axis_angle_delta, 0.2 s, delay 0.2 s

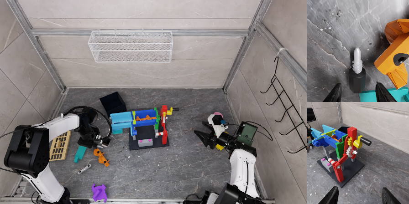R 287 -287 217, 65 72 -25, 74 -67 0, 60. L 299 254 32, -1 0 -100, -97 25 1, 49. Camera -115 -77 873, 65 1 -76, 1 -100 0

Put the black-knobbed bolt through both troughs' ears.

right position: 0.0 0.0 0.0; rotation: 0.83 0.13 0.54 0.1; gripper: 6.0
left position: 0.1 -0.1 -1.3; rotation: -0.47 -0.29 -0.83 0.8; gripper: 4.8
